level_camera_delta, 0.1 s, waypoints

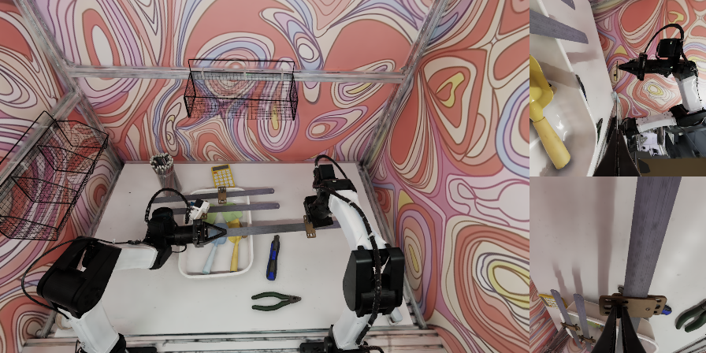R 178 763 456, -12 97 21, 21 23 -95, 8. L -115 756 400, 98 10 15, 13 -97 -20, 1. Camera 910, 2 76 64, 100 -3 0

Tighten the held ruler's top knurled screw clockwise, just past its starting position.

R500499500491567514492 L500501499500500500499
